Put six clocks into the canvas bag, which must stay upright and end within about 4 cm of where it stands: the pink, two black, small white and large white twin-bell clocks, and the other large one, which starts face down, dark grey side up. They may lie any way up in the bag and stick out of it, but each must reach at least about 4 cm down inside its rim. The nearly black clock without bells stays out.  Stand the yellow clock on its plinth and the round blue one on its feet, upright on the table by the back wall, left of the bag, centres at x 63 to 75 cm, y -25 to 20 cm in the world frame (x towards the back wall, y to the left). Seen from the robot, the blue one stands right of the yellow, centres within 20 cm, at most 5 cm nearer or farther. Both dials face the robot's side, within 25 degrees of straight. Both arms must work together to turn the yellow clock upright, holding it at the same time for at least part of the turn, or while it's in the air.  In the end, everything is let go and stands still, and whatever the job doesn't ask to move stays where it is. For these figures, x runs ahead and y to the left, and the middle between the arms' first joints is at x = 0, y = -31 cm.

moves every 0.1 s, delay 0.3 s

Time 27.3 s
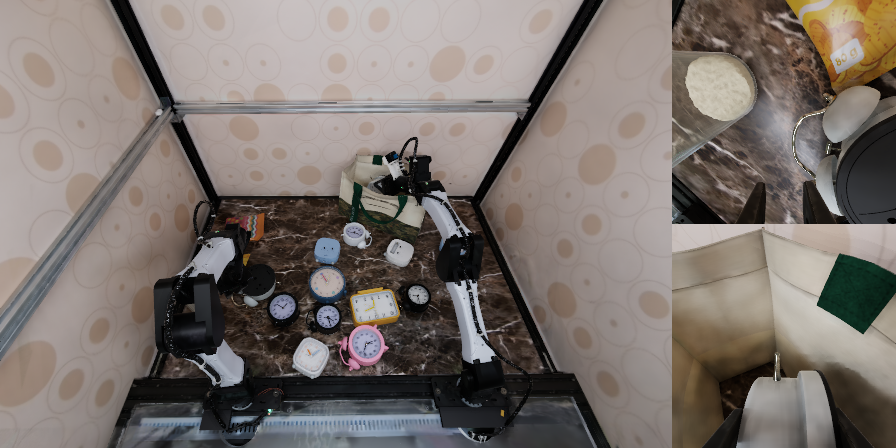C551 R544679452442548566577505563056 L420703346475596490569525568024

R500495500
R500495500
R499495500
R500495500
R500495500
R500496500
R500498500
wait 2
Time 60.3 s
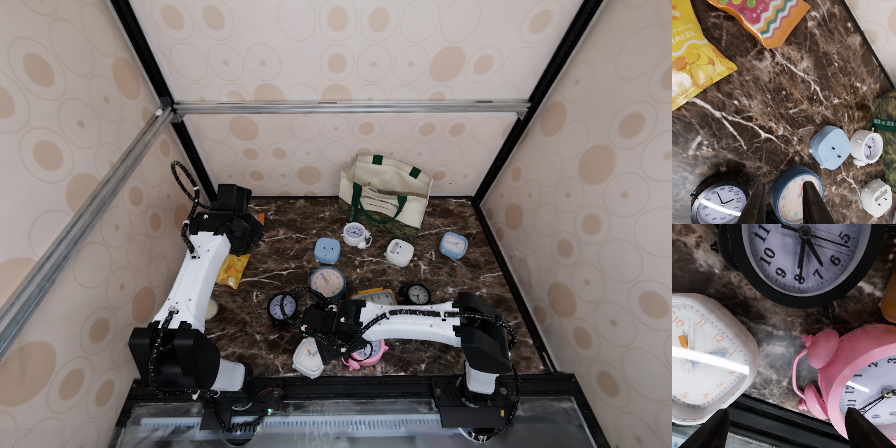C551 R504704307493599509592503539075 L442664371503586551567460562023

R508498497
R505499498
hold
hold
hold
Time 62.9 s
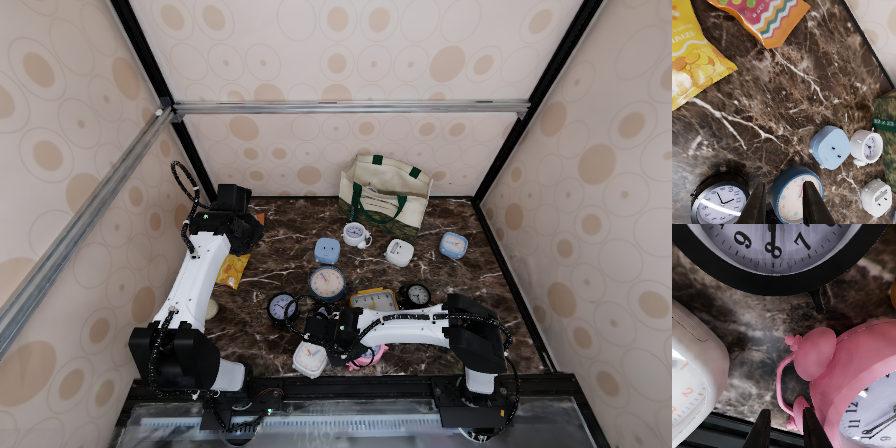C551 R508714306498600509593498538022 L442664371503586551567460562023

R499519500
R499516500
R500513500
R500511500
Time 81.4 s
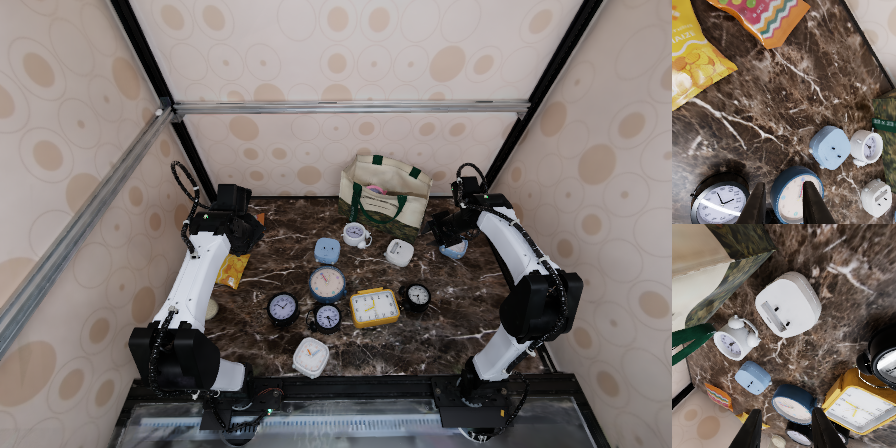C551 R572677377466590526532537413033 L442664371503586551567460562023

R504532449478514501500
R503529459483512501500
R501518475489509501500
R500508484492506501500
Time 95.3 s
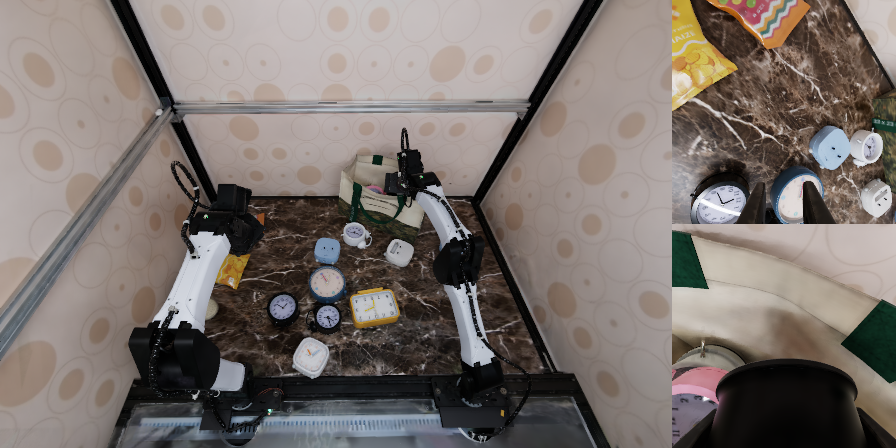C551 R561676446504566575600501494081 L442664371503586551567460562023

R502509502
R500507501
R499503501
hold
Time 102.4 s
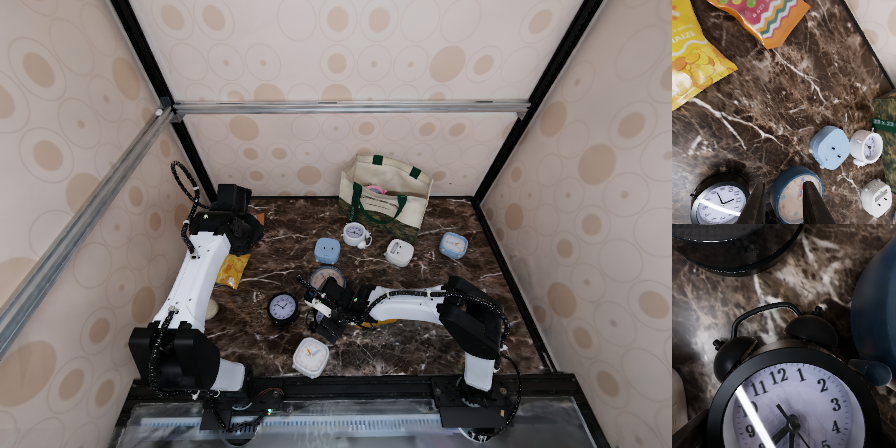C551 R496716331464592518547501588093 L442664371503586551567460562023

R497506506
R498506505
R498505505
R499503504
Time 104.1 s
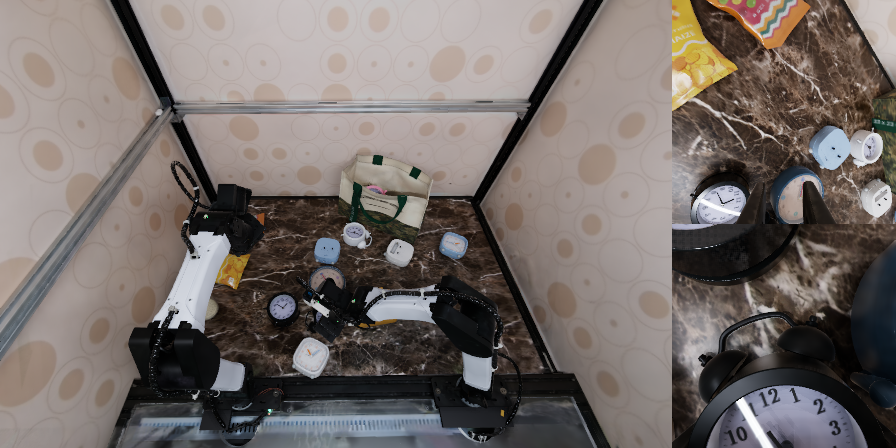C551 R495718332464591520549501587086 L442664371503586551567460562023

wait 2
R499484498501499500490
R498467497501498500490
R495441502507493500490
R490417508513489502490
R491400521521485504490
R496395530525484503490
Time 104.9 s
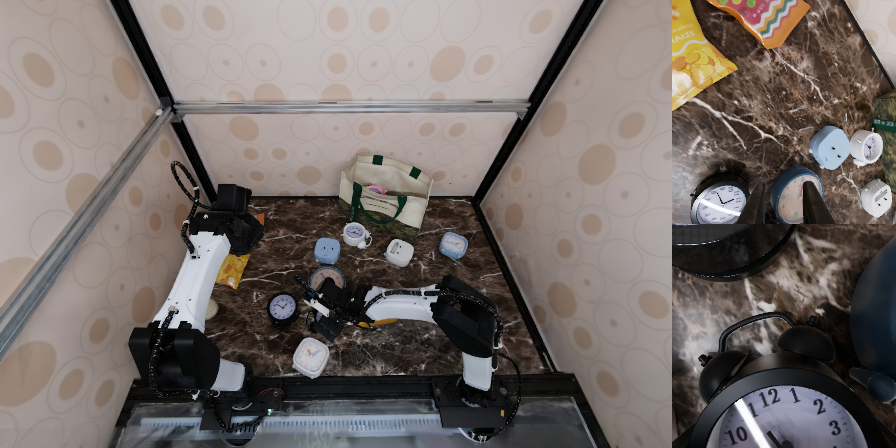C551 R495716332466592519549500587086 L442664371503586551567460562023

R506404541527485500490
R514413548527488497490
R523420557527491496490
R527420559528493495490
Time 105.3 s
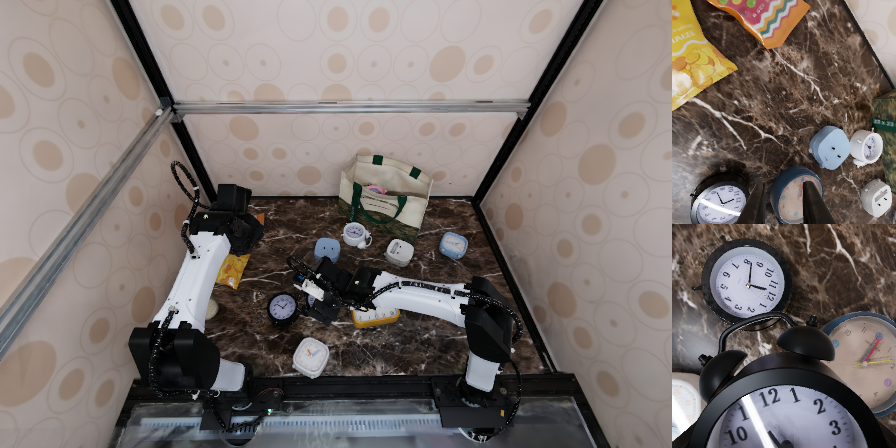C551 R489690338458586529537488592086 L442664371503586551567460562023

R530421559528495495490
R532421560528496495490
R537426562526498493490
R540432563525500491490
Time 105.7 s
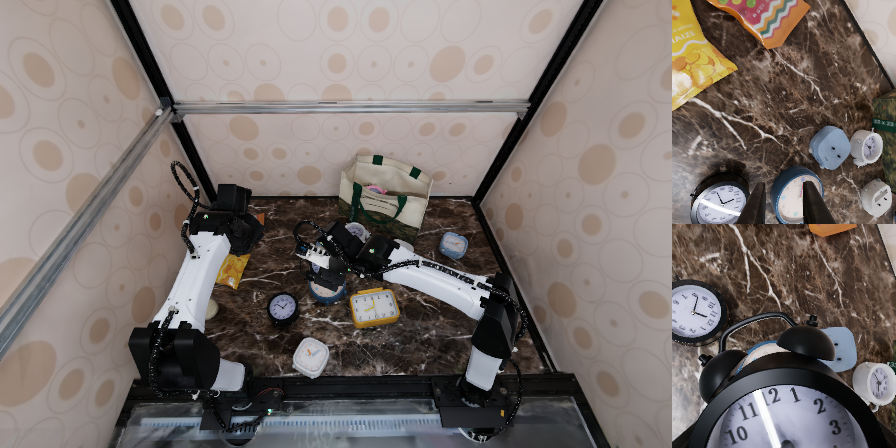C551 R494669357457578545530466589086 L442664371503586551567460562023

R544443565523502489490
R546455564521503487490
R550465565518504485490
R553466565517505484490
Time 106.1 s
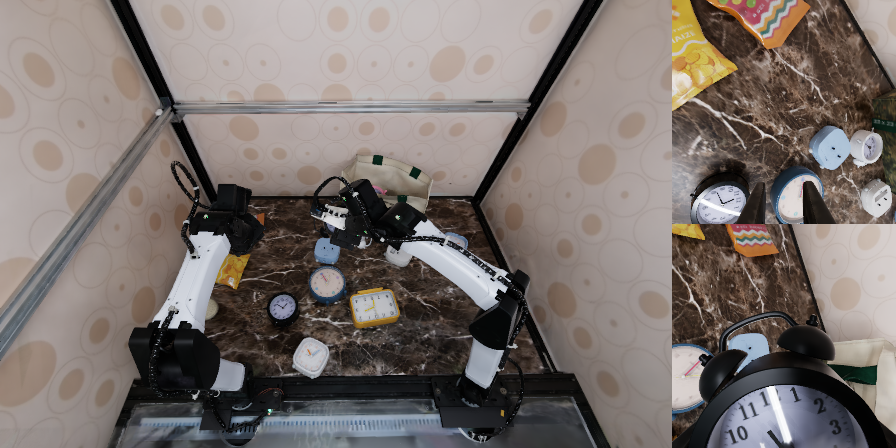C551 R504646378459566563529444577086 L442664371503586551567460562023

R556471563516505484490
R557476561514505483490
R557487556511504483490
R554494555509503484490
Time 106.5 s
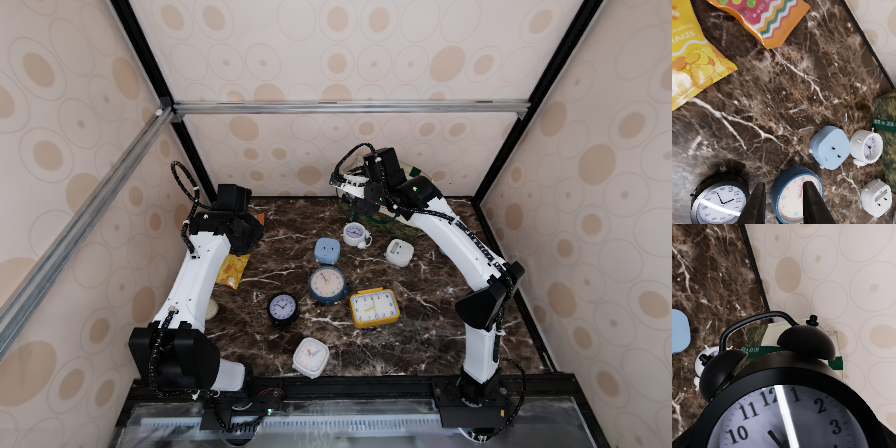C551 R520636400472558576526428565086 L442664371503586551567460562023

R551506549506502484490
R547511546505502485490
R540518539503500486490
R534521536502500488490
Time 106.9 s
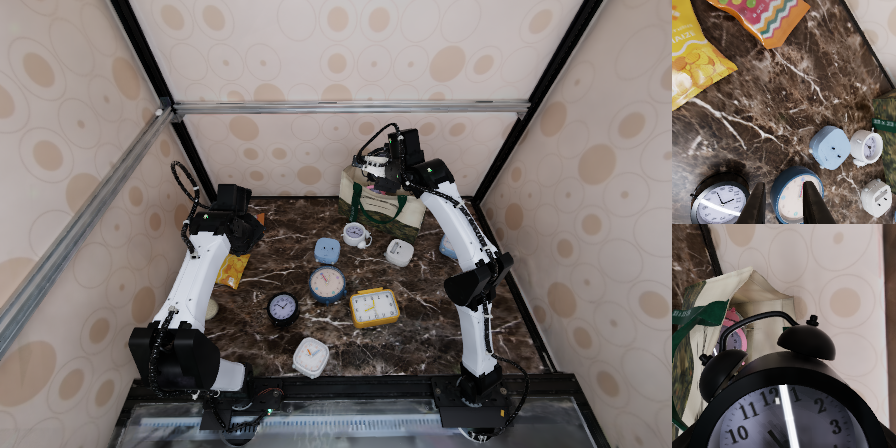C551 R539634421486554583519419556086 L442664371503586551567460562023

R528522532502498490490
R524519531503498492490
R519519528502497494490
R515519528503497495490
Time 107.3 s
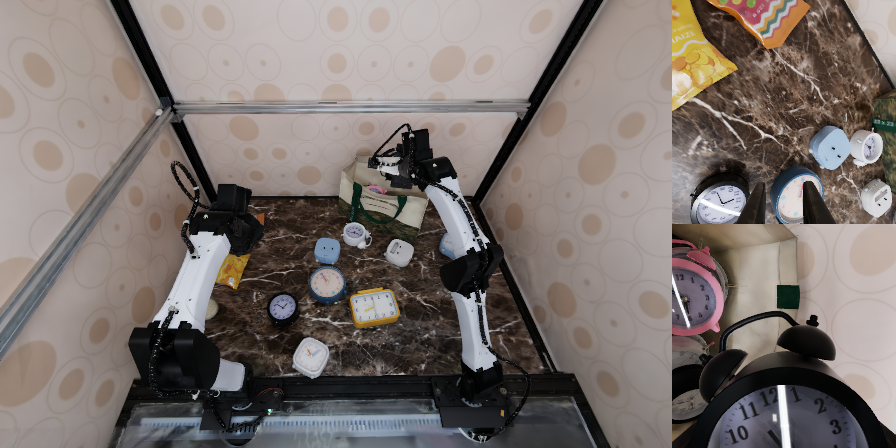C551 R554646434497558582509419558086 L442664371503586551567460562023

R511520524502496496490
R508520519501496496490
R505516517502496497490
R503516517502496498490
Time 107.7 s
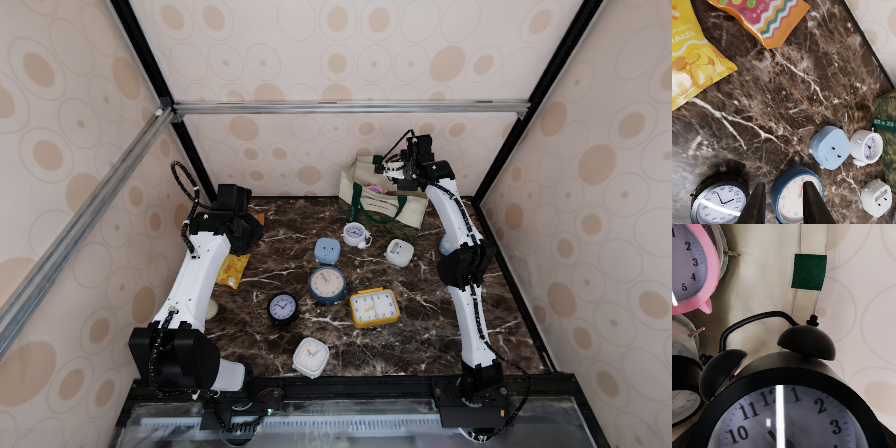C551 R561657442500561579503421561086 L442664371503586551567460562023

R501514516503497499490
R501514514503497499490
R499504511504498500490
R499495509505498500490
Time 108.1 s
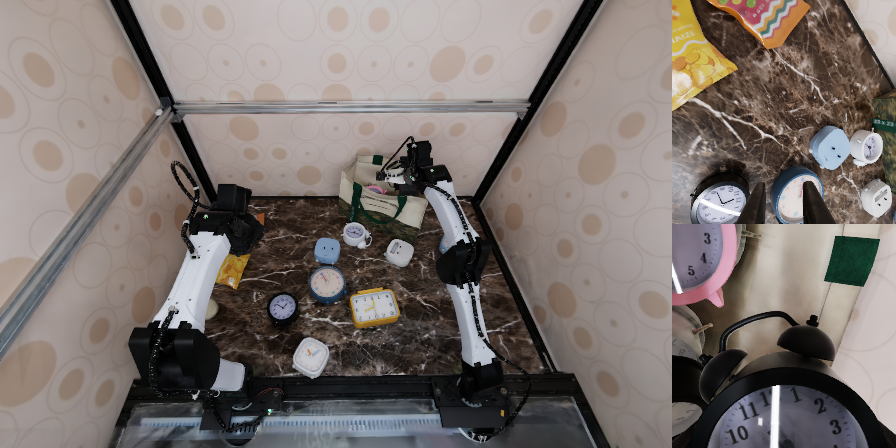C551 R564667445501565576498424565086 L442664371503586551567460562023

R498484508507499501490
R499483508507499501490
R499484507507499501490
R499485507506499501490
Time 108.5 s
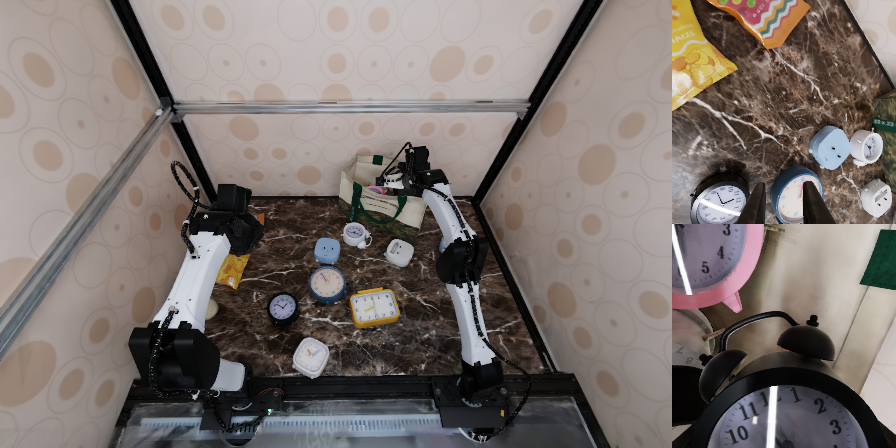C551 R564673447500567574496426567086 L442664371503586551567460562023

R499487505505499501490
R500488503504500501490
R500491502
R500493500
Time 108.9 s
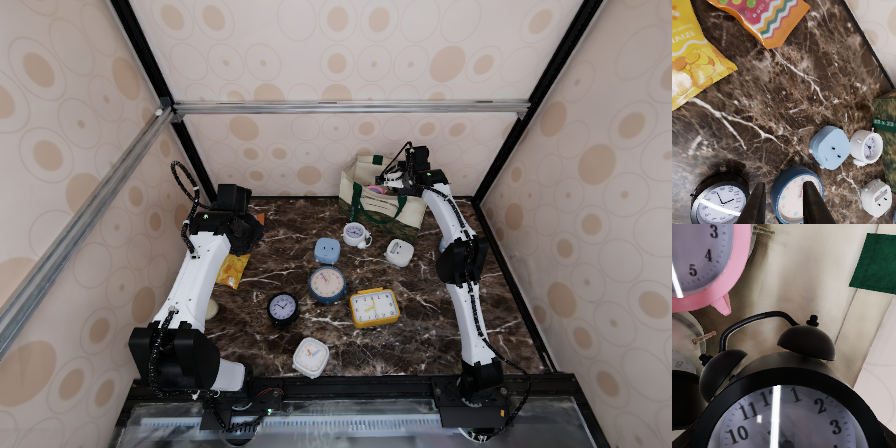C551 R564672448500564576496424564086 L442664371503586551567460562023

R500495499
R501496498
R501497498
R501497498
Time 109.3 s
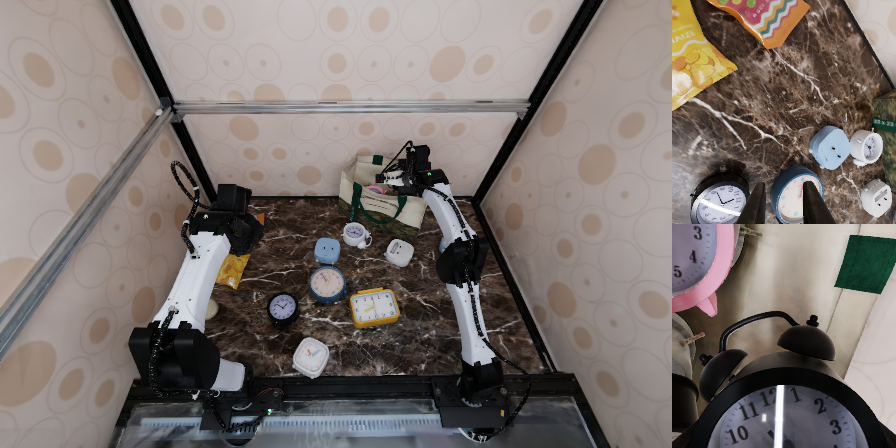C551 R564670449499562578496422562086 L442664371503586551567460562023

R501493498
R501491498
R501491498
R501493499
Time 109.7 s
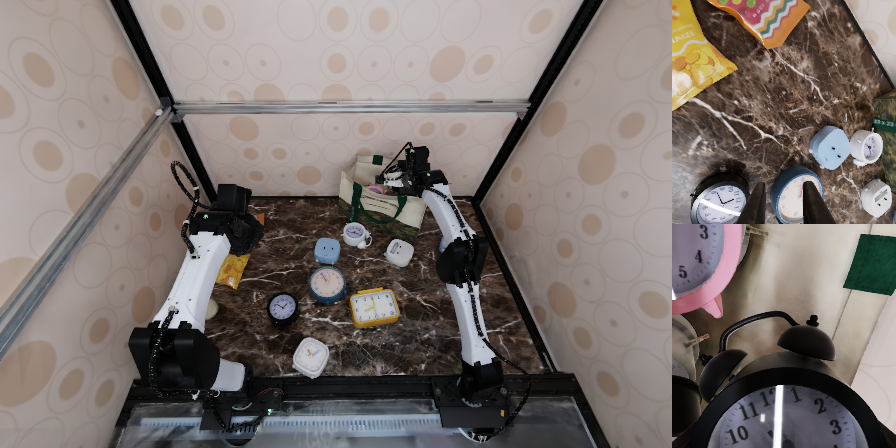C551 R564672449499563577496423563086 L442664371503586551567460562023

R500497500
hold
hold
hold
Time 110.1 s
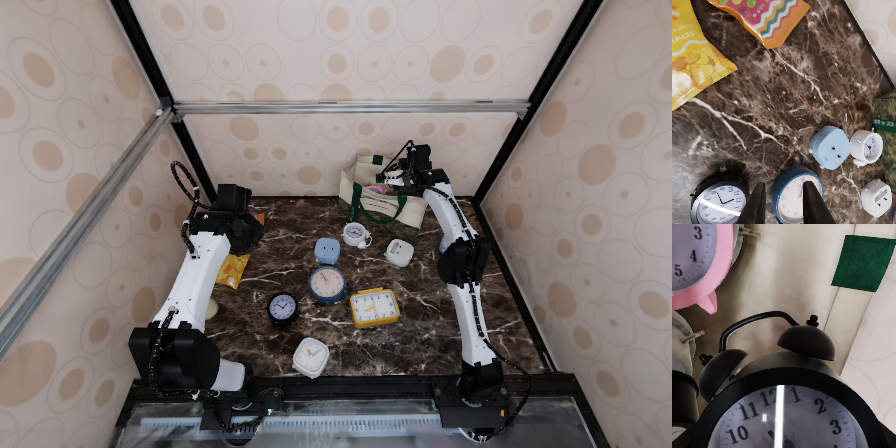C551 R564669448499562578497422562086 L442664371503586551567460562023

R501504500499499499490
R502507499498499499490
R502510499497498498490
R502513498496498498490
R502514497495497498490
R502517497494497498490
R501518496494497498490
R500517496494497498490
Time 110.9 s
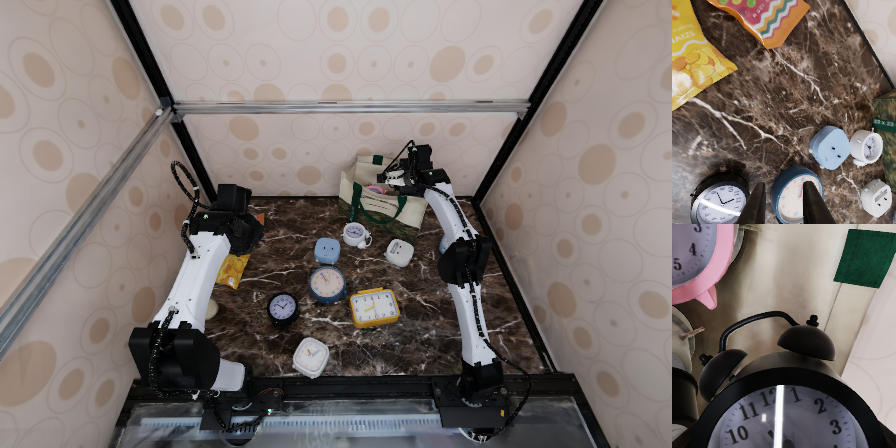C551 R565670449499562578496422562086 L442664371503586551567460562023

R499516497495497498490
R499516497495498498490
R499516497495498498490
R499516497495498498490
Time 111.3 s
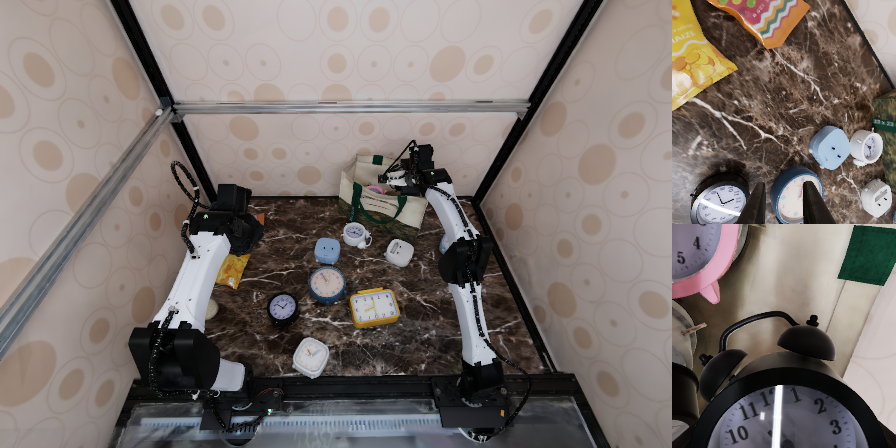C551 R566670448499563577495423563086 L442664371503586551567460562023

R499515498496499499490
R499513499497499499490
R500512500
R499511500
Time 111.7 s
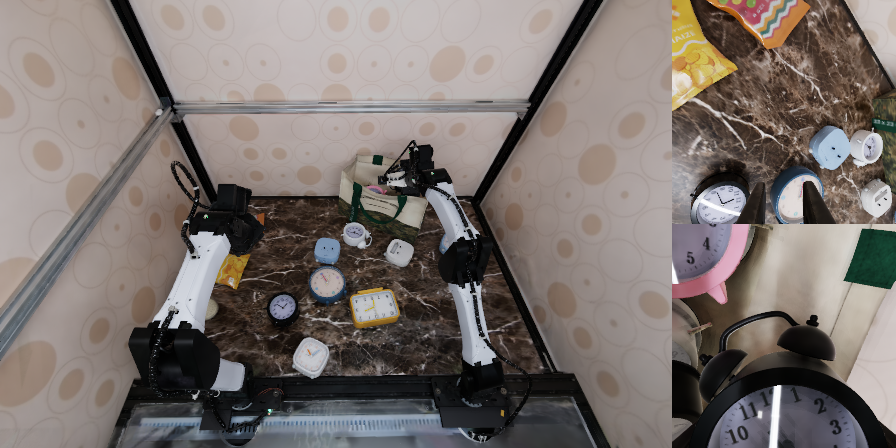C551 R565671448498565576493424564086 L442664371503586551567460562023

R500509500
R500506501
R500505501
R500499502
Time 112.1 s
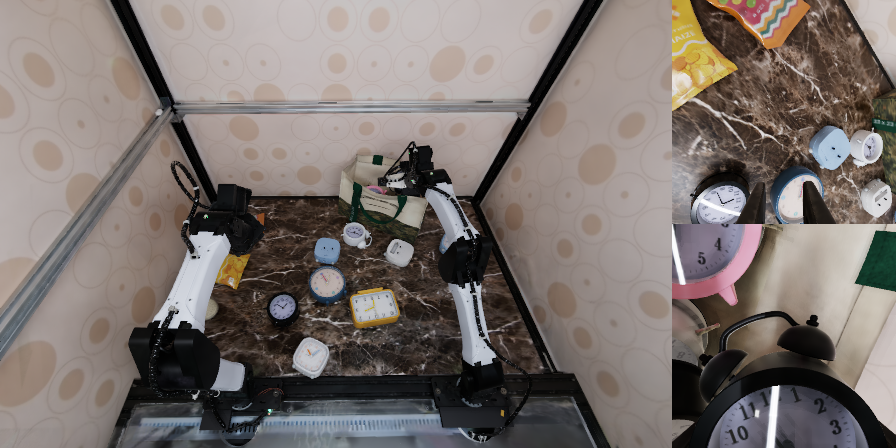C551 R565672447498566575492425566086 L442664371503586551567460562023

R500499502
R500499502
R500499502
R499499502
R500499502
R500498502
R500496501
